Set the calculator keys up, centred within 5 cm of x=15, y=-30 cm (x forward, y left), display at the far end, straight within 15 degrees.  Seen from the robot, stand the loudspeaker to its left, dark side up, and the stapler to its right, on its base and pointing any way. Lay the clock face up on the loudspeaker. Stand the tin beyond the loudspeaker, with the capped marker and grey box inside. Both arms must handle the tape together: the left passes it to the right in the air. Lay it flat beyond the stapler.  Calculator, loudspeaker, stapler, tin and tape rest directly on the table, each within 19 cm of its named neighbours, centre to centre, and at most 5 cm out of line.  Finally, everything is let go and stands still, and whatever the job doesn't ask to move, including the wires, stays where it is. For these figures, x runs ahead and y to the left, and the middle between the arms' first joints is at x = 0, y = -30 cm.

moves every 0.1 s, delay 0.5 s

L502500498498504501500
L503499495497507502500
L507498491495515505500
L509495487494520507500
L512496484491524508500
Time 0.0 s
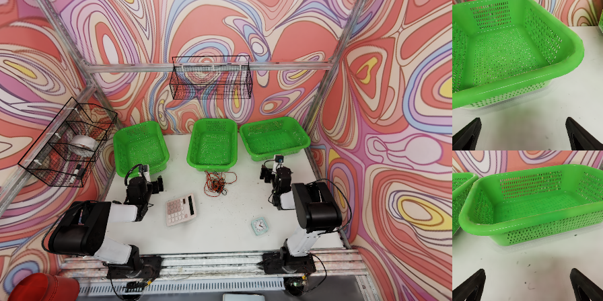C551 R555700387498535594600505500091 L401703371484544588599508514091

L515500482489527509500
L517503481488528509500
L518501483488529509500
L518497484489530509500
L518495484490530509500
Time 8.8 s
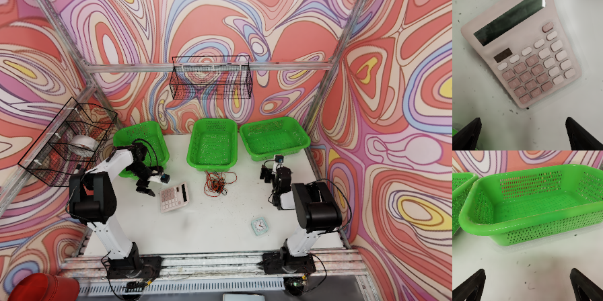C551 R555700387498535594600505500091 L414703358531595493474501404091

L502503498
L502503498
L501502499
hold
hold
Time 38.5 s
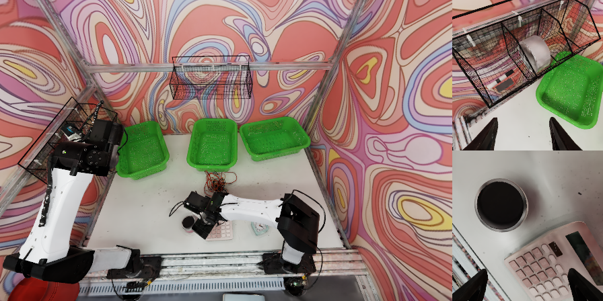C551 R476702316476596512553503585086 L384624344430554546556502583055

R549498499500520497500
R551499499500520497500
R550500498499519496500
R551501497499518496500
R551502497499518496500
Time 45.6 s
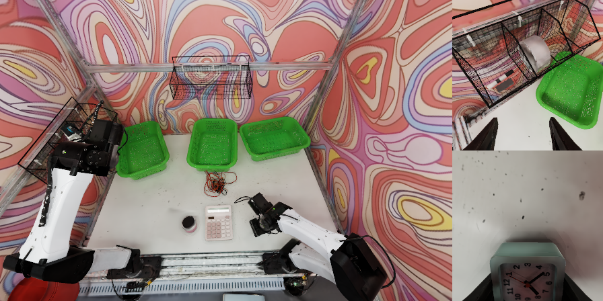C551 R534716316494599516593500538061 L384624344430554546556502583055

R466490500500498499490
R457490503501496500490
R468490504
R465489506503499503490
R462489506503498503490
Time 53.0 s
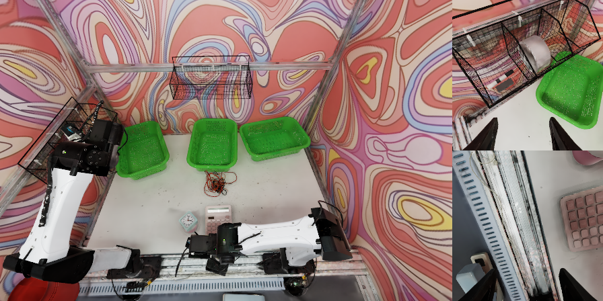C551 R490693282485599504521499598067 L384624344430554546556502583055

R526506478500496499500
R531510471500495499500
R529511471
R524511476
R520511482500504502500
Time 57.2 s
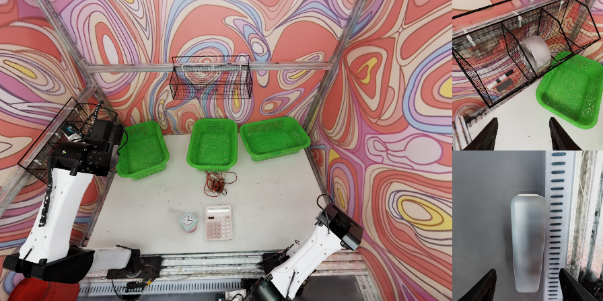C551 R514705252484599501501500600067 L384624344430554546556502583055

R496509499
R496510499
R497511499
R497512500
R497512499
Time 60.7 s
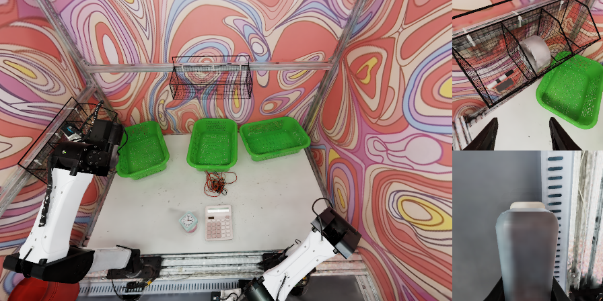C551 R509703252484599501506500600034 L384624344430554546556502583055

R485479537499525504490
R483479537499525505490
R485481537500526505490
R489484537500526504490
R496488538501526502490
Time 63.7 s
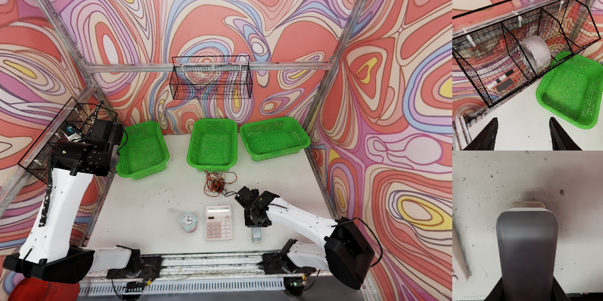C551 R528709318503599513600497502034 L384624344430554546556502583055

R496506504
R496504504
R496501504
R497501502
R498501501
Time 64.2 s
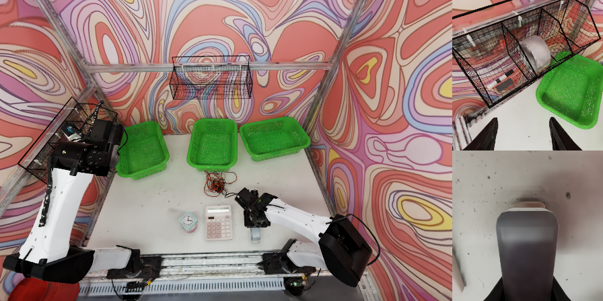C551 R528713319502599514600498502034 L384624344430554546556502583055

hold
hold
R499501500500499500527 L498500504502497502500
R499500500500499500527 L495500508504495503500
R500489500500499500518 L489499516509489506500
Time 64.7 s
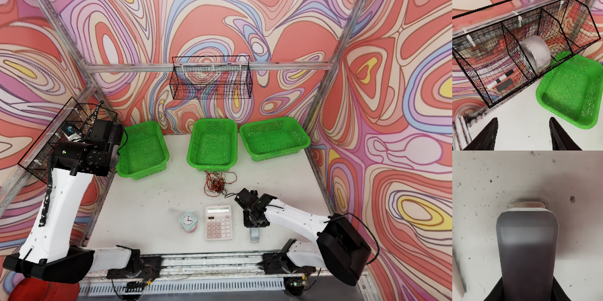C551 R527714320501599516600499502034 L384624344430554546556502583055

R501478499 L485499523512484509500
R498463502500500502500 L483498526514482509500
R495452504500499503500 L483496525515482509500
R495451503499499503500 L484494520515483509500
R491459506496497505487 L484493518515483509500
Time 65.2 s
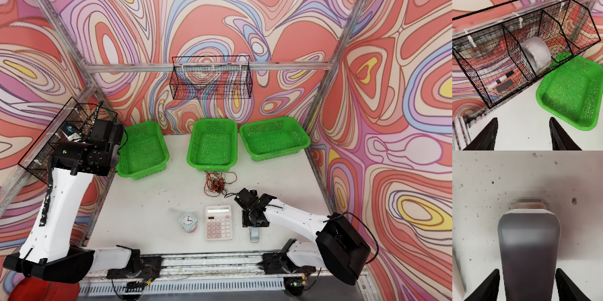C551 R527714321500599516600499503060 L383624345428552546554501584055

R486465510494495508487 L484494519515483510500
R484473512494495508492 L485494517513485509500
R477477515493493511500 L486493516514485509500
R472479517493491513500 L486491515514485508500
R470478520494491514500 L486490515514485508500
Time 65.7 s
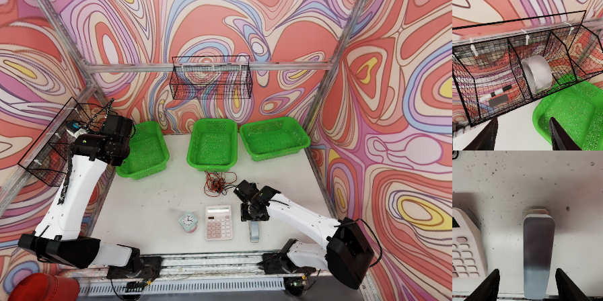C551 R524699324496598517600504504054 L378625354415538536537494593055

R467477522494490516500 L485491515512486508500
R465476522494490517500 L484494513509487508500
R466476522494490517500 L484495511506488507500
R465476521494490517500 L483497511501490505500
R465475521494490518500 L482499511497492503500
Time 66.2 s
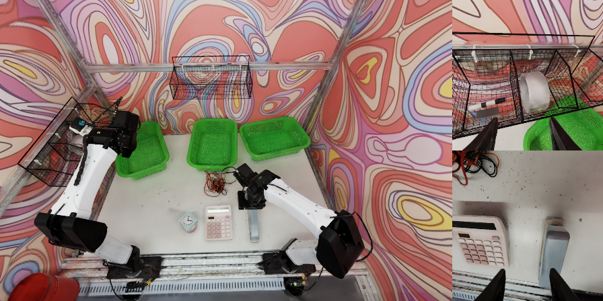C551 R517692331485598509599514509047 L373625361407528526523486596055

R466475520494490517500 L481501509493493502500
R466475520493490518500 L480503509488496500500
R465474520493490518500 L479505510484498498500
R467475518493490518500 L479507510481499496500
R469476516493491517500 L484509510482501495500
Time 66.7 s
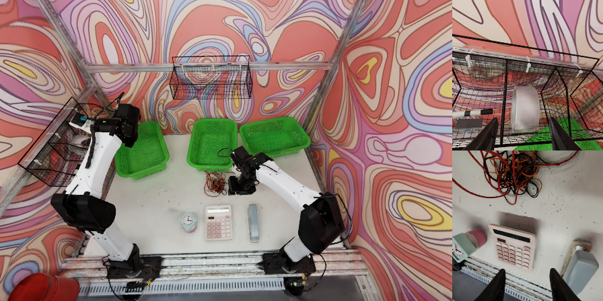C551 R504686342467594500593533517047 L367624368403520514510478597055

R472477513493492516500 L490511508484502495500
R476479510493493514500 L494513505485502495500
R480481507494493512500 L495510505488502496500
R483483504494494510500 L496510504490502497500
R489487500495496508500 L497510502491502497500
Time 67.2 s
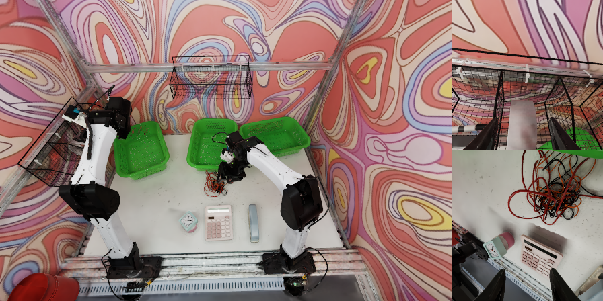C551 R491679353450586490583551523047 L358623372403522506503486599055

R491488500495497507500 L499509502493501498500
R493489500496498506500 L499508503495501498500
R491488503497498506500 L499507503495501498500
R491490503497498506500 L499507503496501498500
R491489503497497506500 L500506502496500499500
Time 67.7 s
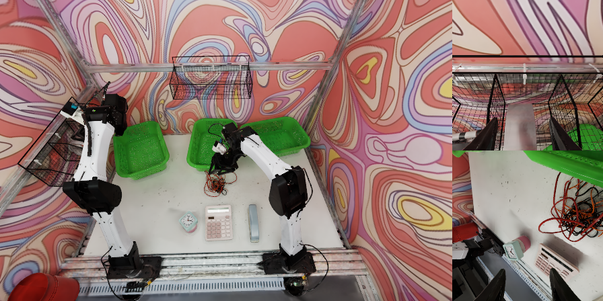C551 R482674359440578482573563527047 L356625373404526504504497600055

R492490503496497506500 L500504501
R493491502496498505500 L500502500
R496492499496499504500
R498493497497499504500
R498493497498499503500
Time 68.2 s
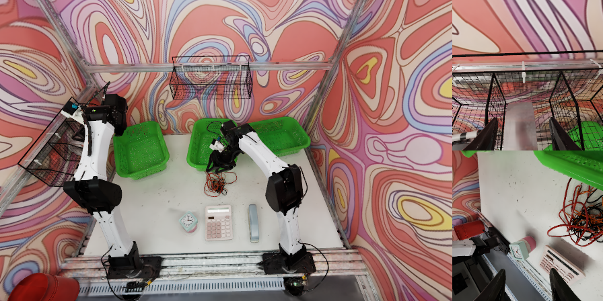C551 R480673360437575479570566527047 L355626374404528504504500600055

R498493498498499503500
R498493498498500503500
R498495499498500503500
R499497499
hold
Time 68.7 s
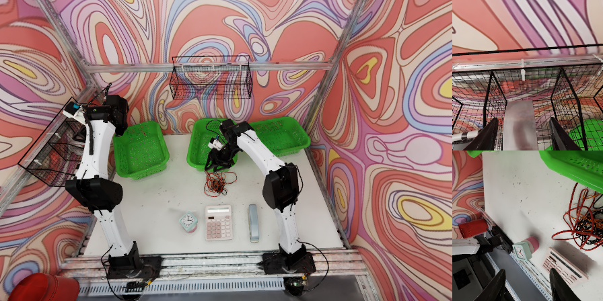C551 R479672362436573477568568527047 L355627374404528503504503600055

hold
hold
hold
hold
hold
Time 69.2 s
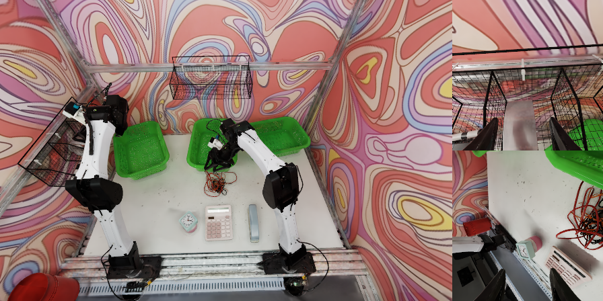C551 R478670361434571475566570526047 L355627374404528503504503600055

L499502499498501498500
L498505499495503496500
L498505499495503496500
L497506498495502495500
L497504498497502494500
L497504498497502493500
L498505498497502494500
L498508500496502495500
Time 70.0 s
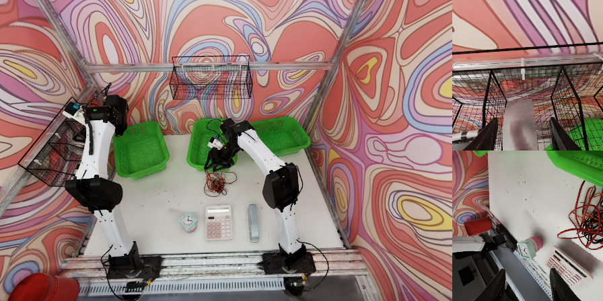C551 R478670361434571475566571526047 L355628374405530503505505600055

L498512502496502495500
L497512502496502495500
L497513502496501496500
L497512503497501497500
L499509503498501498500
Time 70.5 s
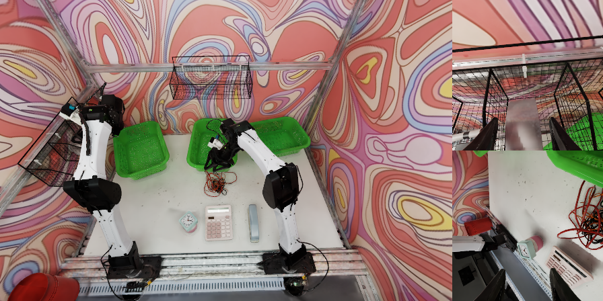C551 R478670361434571475566571526047 L354629373407536504506506600055

L499507504
L500503503500502499471
L500502503500501499471
L500501502500501499483
L500501502500501499484
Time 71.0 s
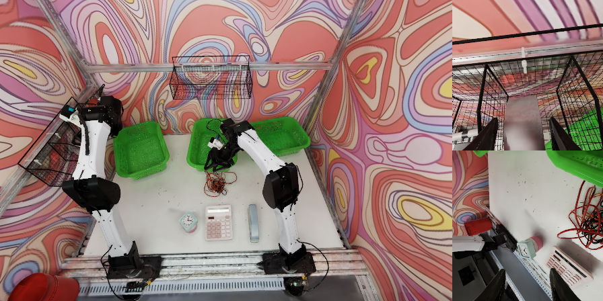C551 R478670361434571475566571526047 L352632373408539503506508599055

L500502502500501499484
L500501502
L500502501
hold
hold
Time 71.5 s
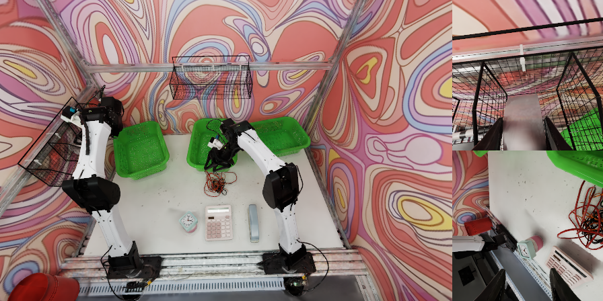C551 R478670361434571475566571526047 L352633373408539503506509599043

hold
hold
hold
hold
hold
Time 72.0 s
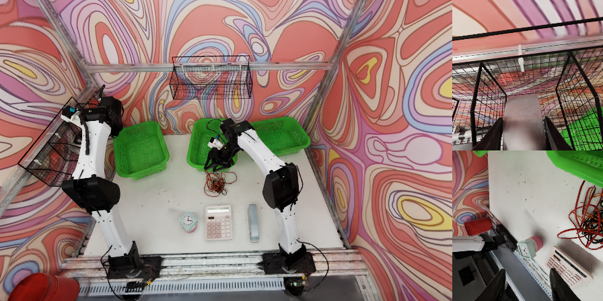C551 R478670361434571475566571526047 L352633374408539503507509599043

L505492501500501503490
L508483502500501508490
L518467502501503513490
L527452501503504519490
L538442496506507519490
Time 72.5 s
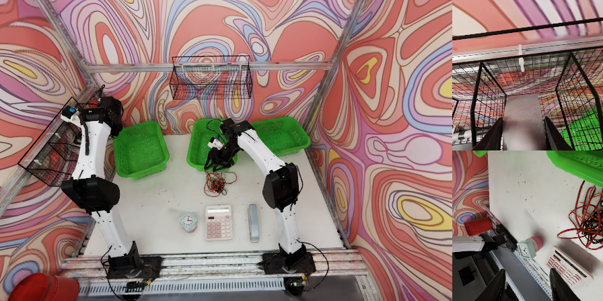C551 R478670361434571475566571525047 L352633373408539503507508599043

L545440491509510516490
L550448486511514510490
L552459485511517506490
L537472490509512504490
L532484493510513502490
L533493495511515501490
L526494494509512501490
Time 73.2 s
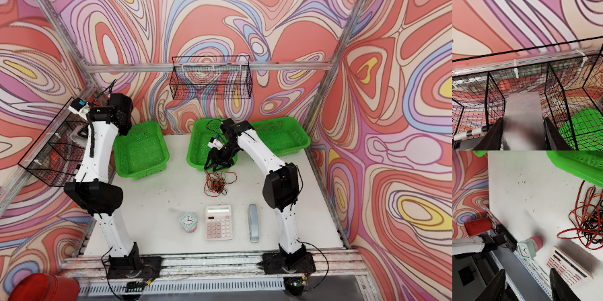C551 R478670361434571475566571526047 L365621374405526516518506598042

L531485495514515500490
L533484494517516498490
L527489494513513499490
L531489495515513497490
L532493495515513495490
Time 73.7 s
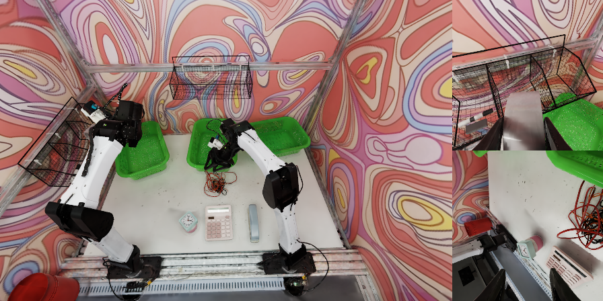C551 R478670361434571475566571526047 L381621370411525538540503591042

L530498493513512495490
L532499491513511493490
L531501490514510491490
L533505489514510490490
L533509488514509488490
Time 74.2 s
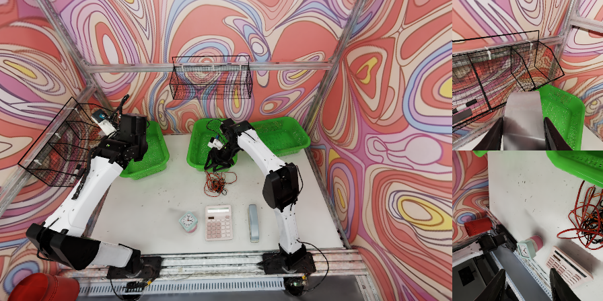C551 R478670361434571475566571526047 L391623368420523556556493583042

L533509488515508486490
L533511488515508485490
L523503491513505487490
L522503491513504486490
L525504491514505485490
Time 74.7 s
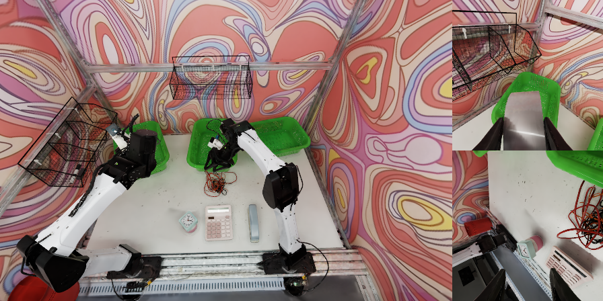C551 R478670361434571475566571526047 L406631364436525572571482569042

L532511488514507485490
L524505491512505487490
L524502492513504486490
L526503491514505484490
L532509488514507483490
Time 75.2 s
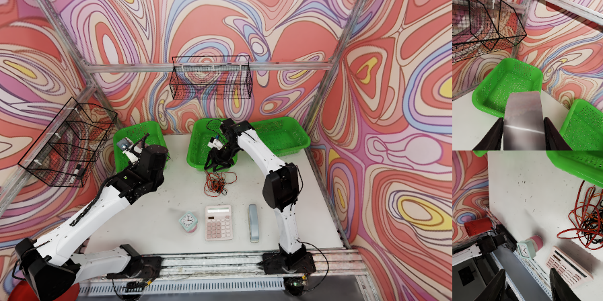C551 R478670361434571475566571526047 L416639361447526581575470559042

L523502491512504486490
L523500492512504485490
L526501492513505484490
L532509489513507483490
L524502492511504485490
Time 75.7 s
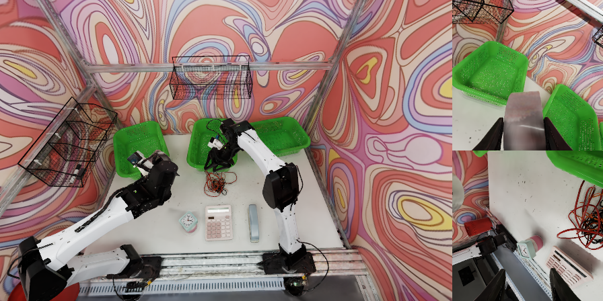C551 R478670361434571475566571526047 L428650357460526588577457547042

L525499493511503485490
L526498494511502486490
L527505493509502488490
L522505494508500490490
L514498496508497490490
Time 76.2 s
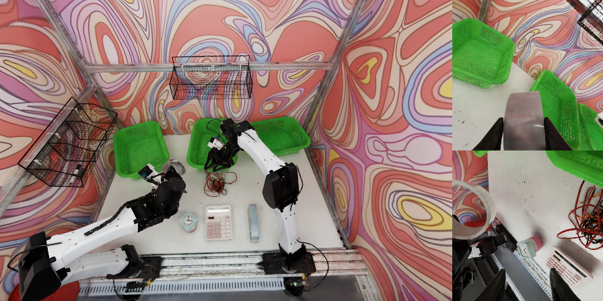C551 R478670361434571475566571526047 L438659353474524594577446535042

L511494497508496491490
L509493497507495493490
L507494497506495495490
L506495497505494496490
L505494497505494496490
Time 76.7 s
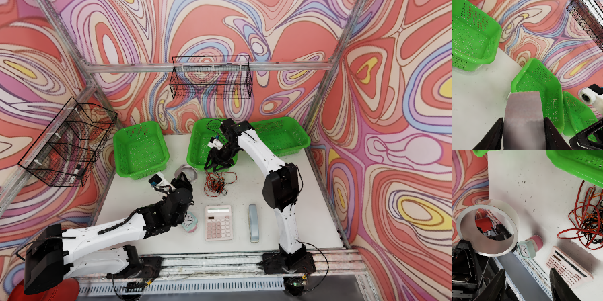C551 R478670361434571475566571526047 L449666350485522596574437525042

L505494497505494496490
L505491497505495496490
L504489498505495496490
L503487499506495495490
L501486500506494496490
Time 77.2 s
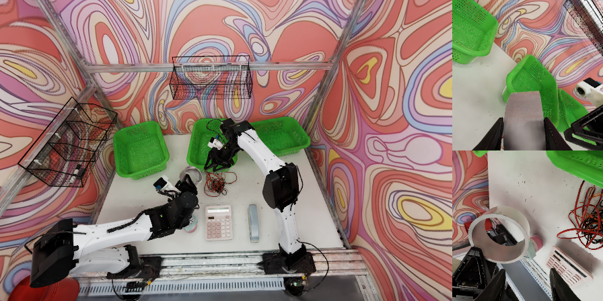C551 R478670361434571475566571526047 L453668349487520597572435524042

L501486500505494496490
L500486500505495496490
L501485500505495496490
L500487500504496497490
L500490500503497498490
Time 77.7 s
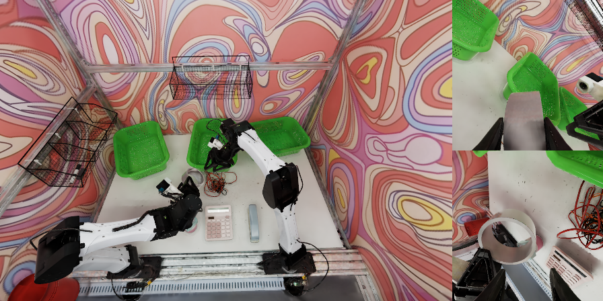C551 R478670361434571475566571526047 L455670348486520597572434524042

L499495500502498499490
L499498500
hold
hold
hold
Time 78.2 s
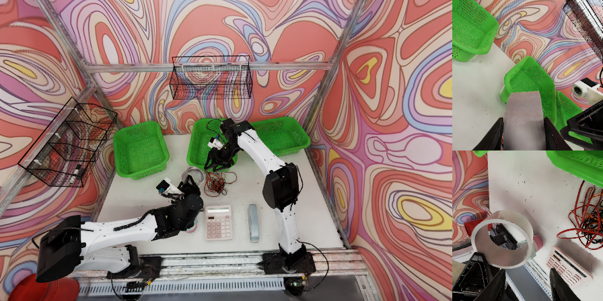C551 R478670361434571475566571526047 L455668348484518597569432524042

hold
R491509497
R484516495
R485517495
R483515493
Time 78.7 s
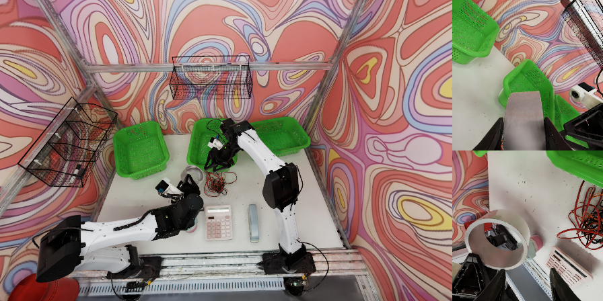C551 R478670361434571475566571526047 L455666348482516597568431524042

R484511496
R486511497
R488509497
R490507497
R493504497
R494503497
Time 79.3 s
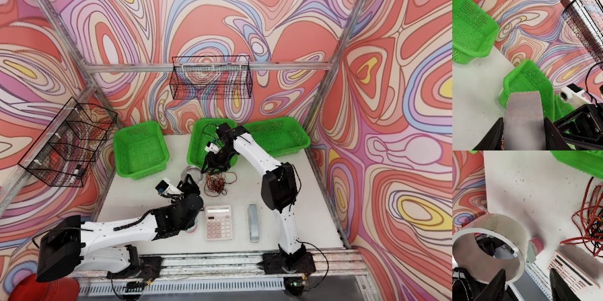C551 R473677359435571473567571524047 L455666348482516597568431524042

R494502497
R493504496
R493504495
R494503495
R496502496
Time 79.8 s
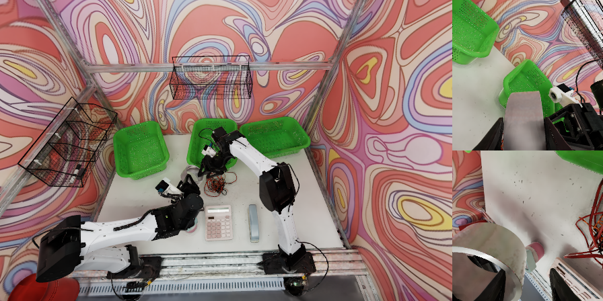C551 R470680358434571474567571524047 L455666348482516597568431524042

R498500497
R499499497
R499499497
R500499497501500500460
R500498497501500500460
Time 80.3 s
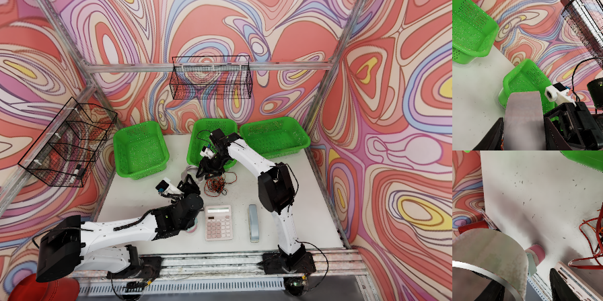C551 R468682358434571474567571524047 L455666348483516597568431524042

R500497498502500500475
R502495502501501501491 L498498500501498497490
R502494503501501501492 L498497500502498497490
R502494503501500501492 L498497500502498497490
R501494503 L498497500501498497490
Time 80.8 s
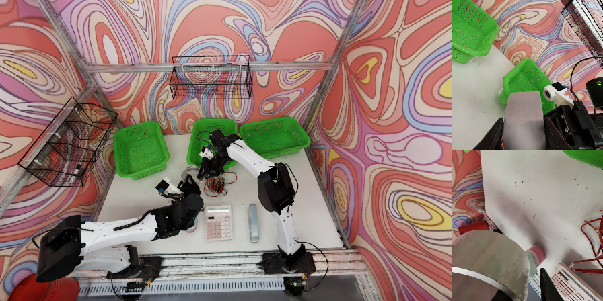C551 R467683357435571474567570525018 L455667348483517597570432524042

R501494503 L498497500501498497490
R501494503 L498497500501498497490
R501494503 L498497500501498497490
R500495503 L498497500501498498490
R500495503 L498497500
R500495503 L498497500
R500495503 L498497500
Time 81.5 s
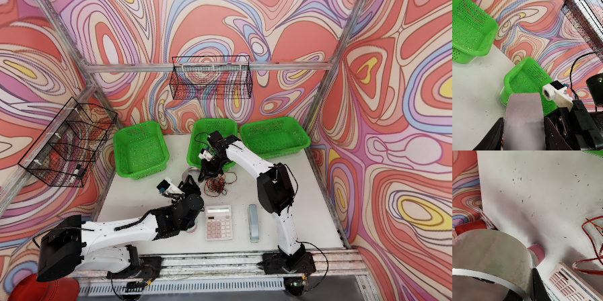C551 R467683356436572474568569525009 L456667348484517597570433524042

R500495503 L498498500
R499496503 L498499500
R499497503 L497499500
R499497503 L497499500
R499497503 L498500500
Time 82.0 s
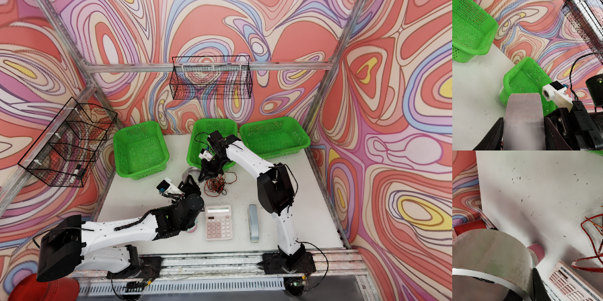C551 R467683356436572473568569525009 L456667348484517597569432524042

R499498502 L498500500501499500534
R499498502 L498500500501499500534
L499502500499501503523
R496502493 L502505500497504505500
R493503488498498499492 L504506500497505505500
R494503489 L504506500497505505500
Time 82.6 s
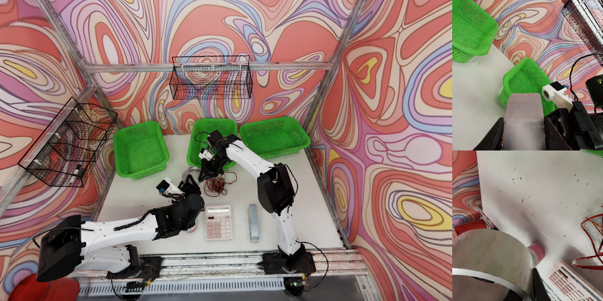C551 R467682356436572474568569525009 L456666348483517597568430524047

R497503492 L504506500497505505500
R501504496 L504505500497504503500
R503504498 L503503500498502502500
R503505498 L502502500
R502504499
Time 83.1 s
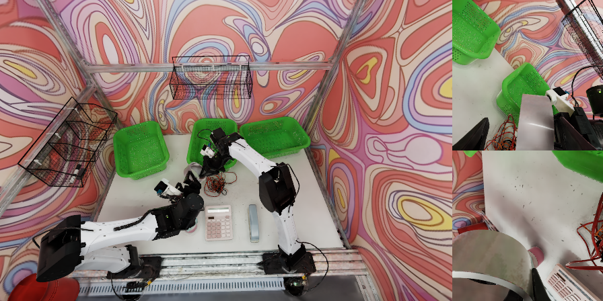C551 R468681359434571476566571526009 L454665348480514597565428524074

R502503500
R501502500
R501502500
hold
hold
